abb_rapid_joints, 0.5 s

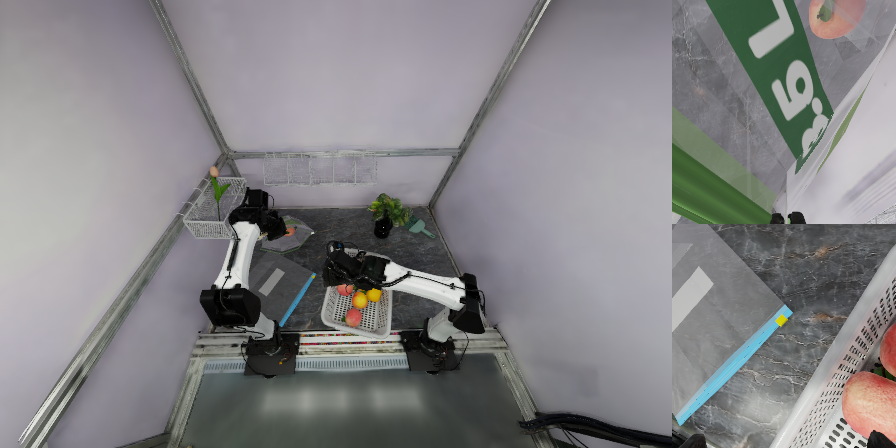R joints 67 94 85 -47 13 49, 200 68 208, 42 41 -81, 30 -90 -31, 79. L joints 1 90 96 -66 14 -109, 378 271 267, 48 -25 -84, 86 34 39, 1. Camera -115 66 884, 64 -2 -77, -2 -100 0
T_ROB_R: MoveAbsJ [67.3,93.9,84.8,-46.9,13.4,49.2], vmax, fine, tool0;
T_ROB_R: g_MoveTo 79.5;
T_ROB_L: MoveAbsJ [1.3,89.9,96.5,-66.4,14.4,-109.0], vmax, fine, tool0;
T_ROB_L: g_MoveTo 1.2;

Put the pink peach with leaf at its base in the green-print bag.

T_ROB_R: MoveAbsJ [69.0,89.4,80.7,-64.4,3.0,60.1], vmax, fine, tool0;
T_ROB_L: g_MoveTo 0.0;
